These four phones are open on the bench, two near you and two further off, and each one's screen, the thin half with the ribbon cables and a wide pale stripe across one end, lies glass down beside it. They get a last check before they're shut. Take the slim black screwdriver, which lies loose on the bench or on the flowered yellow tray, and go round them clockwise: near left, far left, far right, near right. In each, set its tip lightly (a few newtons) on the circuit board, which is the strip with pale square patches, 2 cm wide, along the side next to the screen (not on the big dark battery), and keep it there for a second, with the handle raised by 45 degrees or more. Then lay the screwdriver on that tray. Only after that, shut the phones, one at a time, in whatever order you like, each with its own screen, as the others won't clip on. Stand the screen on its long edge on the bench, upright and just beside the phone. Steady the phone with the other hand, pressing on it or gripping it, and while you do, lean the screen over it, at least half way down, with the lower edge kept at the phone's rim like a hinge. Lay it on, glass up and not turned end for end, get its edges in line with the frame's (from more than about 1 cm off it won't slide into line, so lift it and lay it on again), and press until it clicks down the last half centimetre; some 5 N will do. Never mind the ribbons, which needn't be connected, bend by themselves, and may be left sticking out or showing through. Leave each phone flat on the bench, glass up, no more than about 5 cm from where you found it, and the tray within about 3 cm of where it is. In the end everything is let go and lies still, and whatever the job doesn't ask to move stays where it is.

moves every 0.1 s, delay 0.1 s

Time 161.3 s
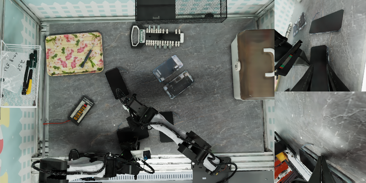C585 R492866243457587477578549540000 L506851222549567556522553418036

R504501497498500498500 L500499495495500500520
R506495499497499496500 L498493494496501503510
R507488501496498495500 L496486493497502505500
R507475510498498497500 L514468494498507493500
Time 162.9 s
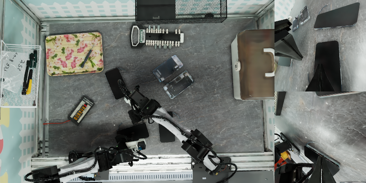C585 R495858251459588477579547540000 L501853230550568554528546416000

R499491501 L504500497499503498500
R499496501 L503500498
hold
hold
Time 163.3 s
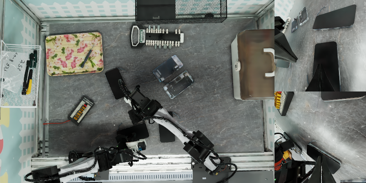C585 R495854251456587478577549540000 L502853230552568552526545415000

hold
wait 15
L498504500500499502500
L496508500500499504500
L495511499499500506500
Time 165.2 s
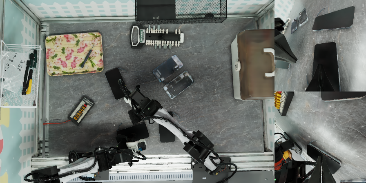C585 R495854251456587478577549540000 L502853229553568551526545414000

L494513499499499507500
L494513499499499507500
L494513499499500507500
L493514498498500508500
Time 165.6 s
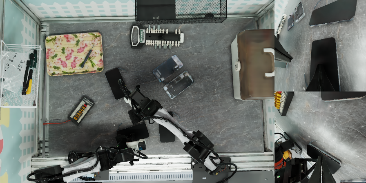C585 R495854251456587478577549540000 L501857229548572550523545414000

L491517497498500509500
L487520495497501511500
L484521493496501512500
L480523491495502513500
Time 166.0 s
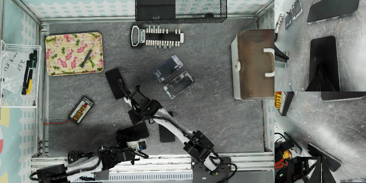C585 R495854251456587478577549540000 L501859229546573551522546414000

L476528488493502515500
L473531487493502517500
L469535485492503519500
L466538483491503520500
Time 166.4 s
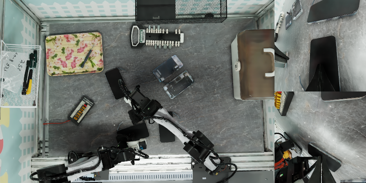C585 R495854251456587478577549540000 L501859229546573551522546414000

L462543481489504522500
L459546480489504524500
L455549478488504526500
L454549478488504526500
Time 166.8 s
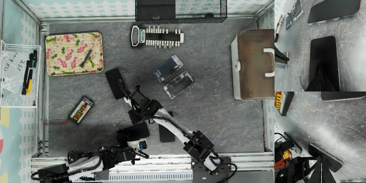C585 R495854251456587478577549540000 L501859230546572552523547414000

L453549477487504527500
L453549477487504527500
L452549477487504527500
L452549476487504527500
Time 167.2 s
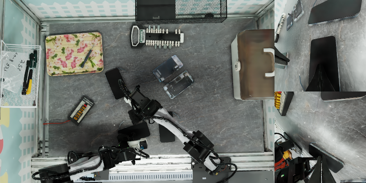C585 R495854251457587478578549540000 L502859230547572552523547415000

L452549476487504527500
L452549476487504527500
L451549476487504527500
R507499504499505498514 L458542480489503523500
R513498507499511495507 L464534484491503519500
R531493512497522491521 L478518490495502510500
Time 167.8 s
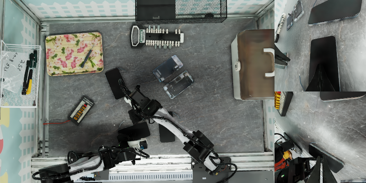C585 R495855251457587478579549538006 L502859230547571552523547415000

R548487515497529488515 L493502496499501501500
R563474521499537488530 L490501496499500504500
R571462526501541488520 L488499497499500507500
R575460526501543488511 L510474499498505498500
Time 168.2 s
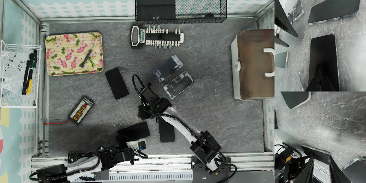C585 R512855256463591484591539510037 L500859229547572551523546414000

R577464524499544487500 L534448502498510488500
R579470521497545486500 L542453528495504489514
R580473518497545486500 L536474549491498496509
R581472517497545486500 L528500562486493503524
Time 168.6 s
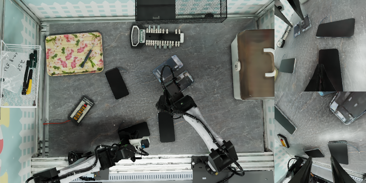C585 R537844267469595499590529467043 L507846236553568550527543414007

R580471517497546487500 L529508561483494504516
R580470517498546487500 L536499560484495499529
R578466520500546488500 L539493562485495497520
R575462521502544489500 L536498560483494498530
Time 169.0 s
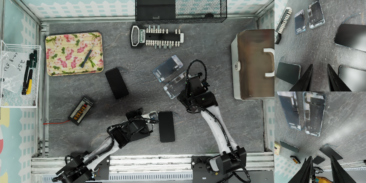C585 R564838273482598505567516427043 L515848260542578546537531413040

R573461520502543489500 L532503557482494499520
R563465518503536491500 L530506555480493498530
R553473515502530492500 L529507552480492498520
R537485510500520494500 L528507551480491497519
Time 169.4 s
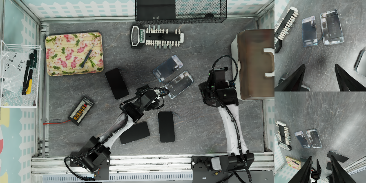C585 R587826281492599515531516406043 L527846284541582540546520413078

R526492507499513495500 L528507550481491497510
R515494502499507496500 L524510543484493497506
R509494500500504496500 L520514537487494498500
R506495498501502496500 L510525516488497501500
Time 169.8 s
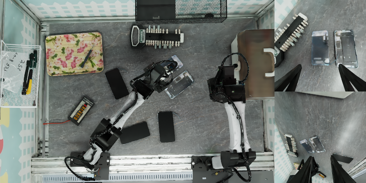C585 R594824283496599514518515403043 L537845305542583536555509417092

R505496499501502497500 L505533503488498502500
R504496499501501497500 L499535491488499504500
R504496499501501497500 L498532489489499503500
R504496499501501497500 L499521492492500502500
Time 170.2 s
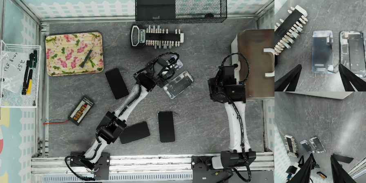C585 R594824283497599514517514403043 L539852309539587531557504418092

R503496499 L501513494494500500500
R501496499 L501511495495500500500
R500496500 L501510495495500500500
R500496500 L501510496496500500500
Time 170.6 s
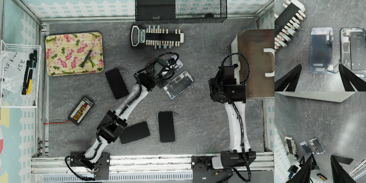C585 R596824283500599514517514402043 L538853308539588529556503418092

R500496500 L501511495496500501500
R499497500 L501509496496500501500
R499497499 L501507497497500500500
R499497499 L501501498
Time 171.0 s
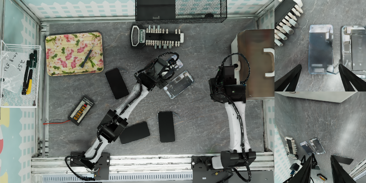C585 R596824283500599514516514402043 L538856307538589526556500417092

R500497499 L501498500
L500497500
L500497501
L500498501
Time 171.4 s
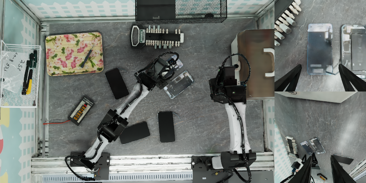C585 R596823283500599515516515402043 L539857307538589525556499417092

L500498501
L500498501
L500498501
L500498501
L500498501
L500498501
L500498501
L500498500
L500498500
L500498500
L500498500
hold
L500501500500500501500
L500504499
L500505499
L499508499499500501500
L499511498498500502500
L498514498498500502500
L498516497497500503500
L498519497497500503500
L498521497497500503500
L497524496496500503500
L497526496496500504500
L497527495496500504500
L496528495496500504500
L496527495496500504500
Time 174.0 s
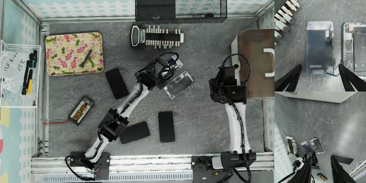C585 R596823283500599515516515402043 L538859307537590524557499418092

L496527495496500504500
L496528495495500504500
L496528495495500504500
L496528495496500504500
